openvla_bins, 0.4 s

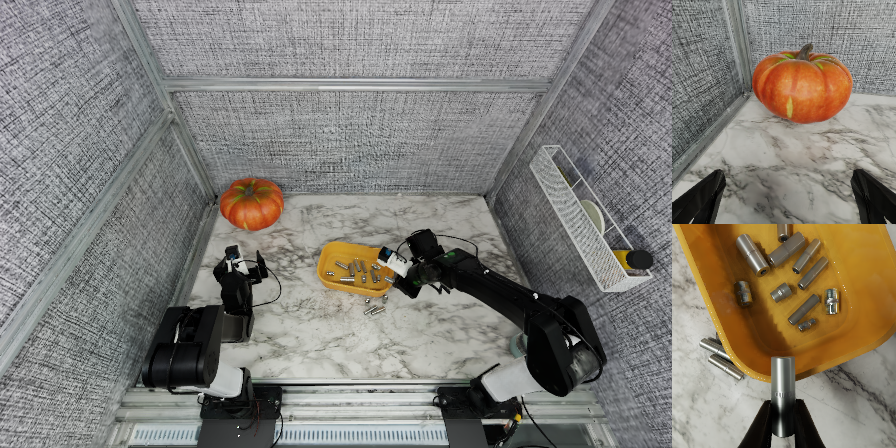R 183 175 858, -35 36 86, 56 -66 50, 16. L -287 102 879, -23 -63 74, 97 -18 15, 92. Camera 872, 0 -63 -78

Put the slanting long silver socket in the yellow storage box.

104 122 141 124 98 81 0 128 128 128 128 128 128 255
